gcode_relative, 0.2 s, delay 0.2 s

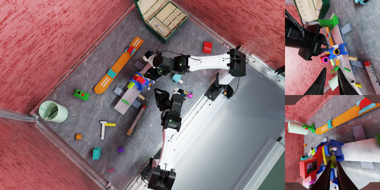R 358 -37 152, 51 45 -74, -8 -83 -56, 11. L 249 14 195, 78 -30 -55, -48 28 -83, 25. Camera 149 255 1323, 13 -16 -98, -77 -64 0

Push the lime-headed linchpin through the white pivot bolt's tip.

T1 G91 G1 X0.4 Y-0.2 Z-0.2 A0.0 B0.0 C0.0 S0.0
T2 G91 G1 X0.0 Y0.0 Z0.0 A0.0 B0.0 C0.0 S25.1
